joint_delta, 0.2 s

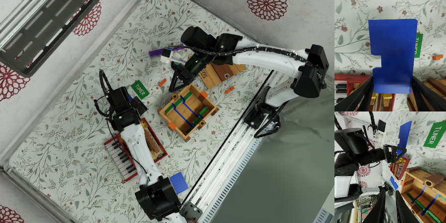R joints 12 91 71 -36 -53 36, 337 -93 222, 18 85 -49, 1 -50 -87, 19. L joints -29 128 109 -53 3 -19, 439 53 86, 25 -19 -95, -21 -97 14, 74. Camera 219 106 985, 11 -15 -98, -81 -59 0

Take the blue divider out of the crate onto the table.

R500500500500500500501 L519580572478462561490
